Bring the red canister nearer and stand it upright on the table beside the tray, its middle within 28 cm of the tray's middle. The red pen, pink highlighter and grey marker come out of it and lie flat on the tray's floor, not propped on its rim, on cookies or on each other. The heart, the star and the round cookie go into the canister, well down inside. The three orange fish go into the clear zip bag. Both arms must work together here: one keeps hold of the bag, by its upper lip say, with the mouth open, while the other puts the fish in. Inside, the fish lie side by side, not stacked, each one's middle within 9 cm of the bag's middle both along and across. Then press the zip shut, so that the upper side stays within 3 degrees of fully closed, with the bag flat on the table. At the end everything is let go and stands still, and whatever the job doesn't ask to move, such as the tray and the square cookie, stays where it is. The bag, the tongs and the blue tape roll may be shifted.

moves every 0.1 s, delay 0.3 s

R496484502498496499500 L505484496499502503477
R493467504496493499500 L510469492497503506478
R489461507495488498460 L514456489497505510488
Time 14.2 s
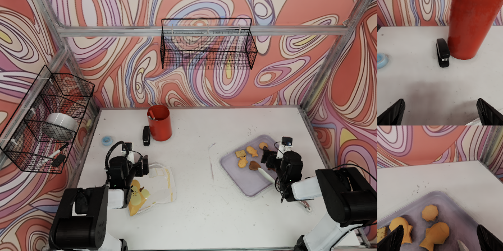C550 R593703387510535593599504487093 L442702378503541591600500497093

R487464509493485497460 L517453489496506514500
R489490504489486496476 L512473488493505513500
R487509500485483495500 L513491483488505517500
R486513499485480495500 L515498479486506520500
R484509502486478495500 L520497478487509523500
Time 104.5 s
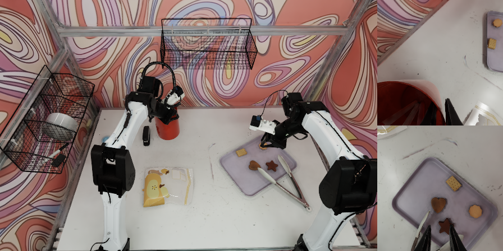C550 R573681378462591515537501593024 L487674406554574539562496422013

L523483451501516498490
L524483450501516498490
L524484450501517498490
L523486451501516498490
L523488450500517498490
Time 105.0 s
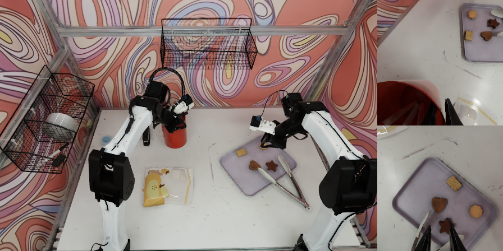C550 R573681378462591515537501593024 L496672392560575529549495413013

L523489449500517499490
L521490450500516498490
L521492448500516498490
L520492448499517498490
L520492451500516498490
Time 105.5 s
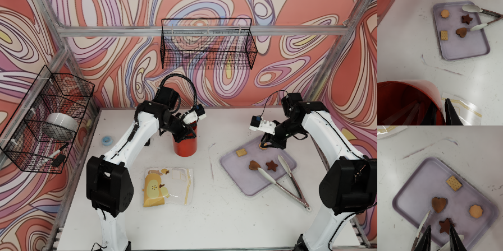C550 R573681378462591515537501593024 L506670377564575518532496405013

L520493450499517498490
L519494448499517498490
L518494450499516498490
L518494449499516498490
L518495448499517498490
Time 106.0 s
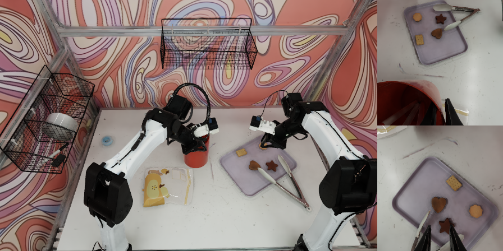C550 R573681378462591515537501593024 L515669362566575506513496401013

L517496450498516498490
L517497449498517498490
L517498449498517499490
L515499451498516499490
L515499450498516498490
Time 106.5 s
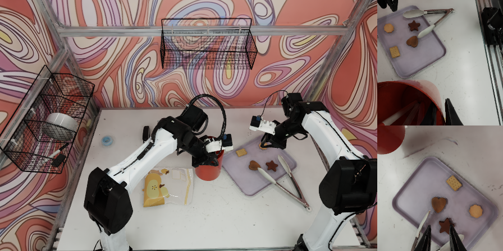C550 R573681378462591515537501593024 L524670347566575494494497400013

L515500450498516498490
L514498452498516498490
L516497453499517498490
L516499453498517498490
L513500461498514498490
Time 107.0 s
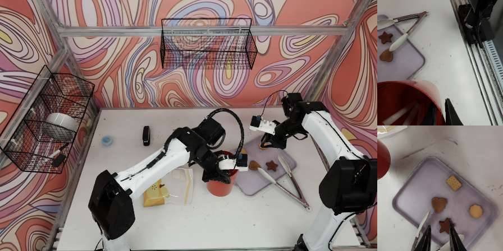C550 R573681378462591515537501593024 L533672331563575481475496403013

L514504461497515499490
L516507461497515499490
L515516466497514499490
L512522470497513499490
L504527483497508499490
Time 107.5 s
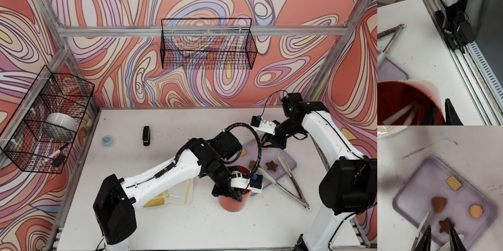C550 R573681378462591515537501593024 L540673317559575470458497409013

L498531491497505500490
L496528495497503500490
L496522496498503499490
L496518498498503498490
L495516498498502499490
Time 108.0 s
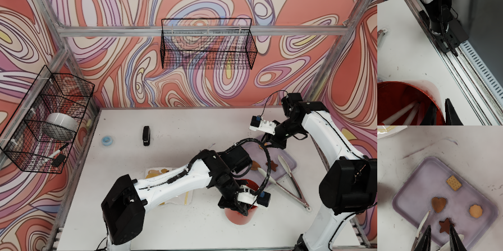C550 R573681378462591515537501593024 L544681311556575464450496413013

L495514498497502499490
L495514497497502500490
L494514497496502500490
L493515497496502501490
L492516497496502501490
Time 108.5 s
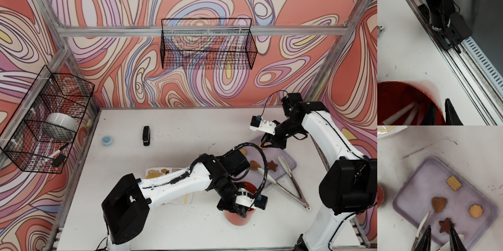C550 R573681378462591515537501593024 L544686312557575465449498414013

L493513496496502501490
L493509494496502500490
L493507494496502500490
L493506494496502500490
L493505494496502501490
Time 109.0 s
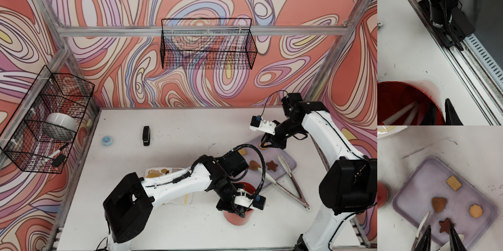C550 R573681378462591515537501593024 L544689312557575465449498414013

L493504494496502501490
L494504494496502501490
L495503495497501501490
L496502495
L496503495
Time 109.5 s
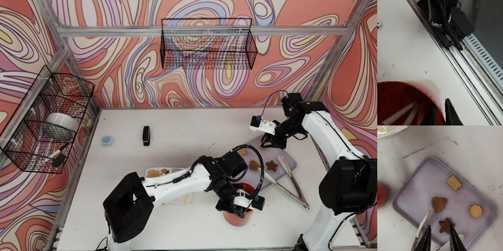C550 R573681378462591515537501593024 L543690312557574464448497414013

L496503495
L496503496
L496502496
L497502496
L497502496
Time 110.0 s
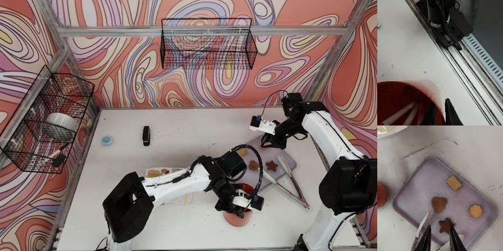C550 R573681378462591515537501593024 L543690312557573463448498415013

L497502497
L498502497
L498502497
L498502497
L498502498
L498502498498500501518
L498502498498500501518
L499502499499500501515
L501501504502499501500
L501501505503499501500
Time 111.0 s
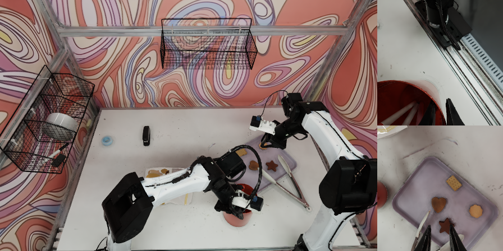C550 R573681378462591515537501593024 L542690310557572460447495415029

L501501506503499501500
L501501506503499501500
L501501505503499501500
L497487509503499501500
L492473511
L493473510
R495499490500508500500 L491466511502500498500
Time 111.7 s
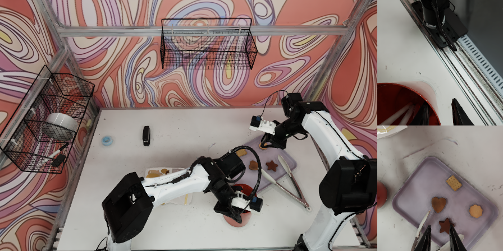C550 R573681378462591515537501593024 L541690310556573460447494415029

R490499481500515500500 L488460509502501497500
R491496483501515500500 L492462507503502495500
R488489486504518500500 L487460510503498495500
R488490487504522500500 L480459511502495496500
R491495490502518500500 L484462510503496495500
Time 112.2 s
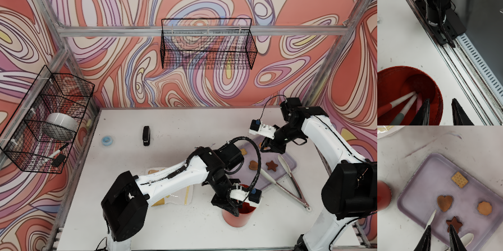C550 R571683370464592514545504589024 L538681314554575461450491414029

R490494488503520500500 L481465515504490495500
R489494488503523500500 L478474517504485497500
R487496480503527500500 L472480521503479499500
R485492479504529501500 L470484524503475499500
R487491481504531501500 L472485525503474499500
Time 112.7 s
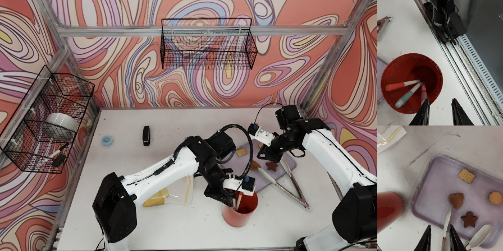C550 R567682362469593522563503578024 L531673319556576467459491409029

R488492482504532501500 L474485527504474499500
R488494482503533500500 L475485528504474498500
R489495481503534500500 L474486528504474499500
R489494481503534500500 L473487526504474499500
R491495479503535500500 L474486525505474499500
